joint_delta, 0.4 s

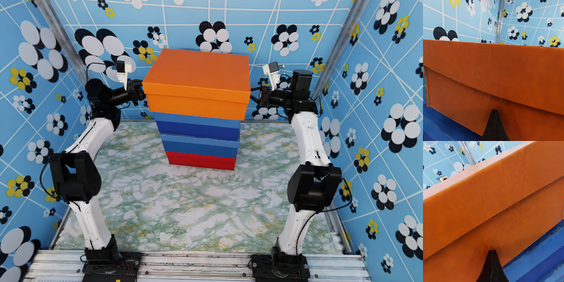R joints -5 111 115 -22 -68 10, 498 -187 407, 42 90 -12, 78 -43 -46, 0. L joints 2 115 103 38 70 -32, 514 165 428, 35 -93 15, -93 -33 13, 0. Camera -120 -68 873, 64 2 -77, 2 -100 -1

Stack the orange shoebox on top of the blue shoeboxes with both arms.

R535549572556473540500 L462577612454534497501
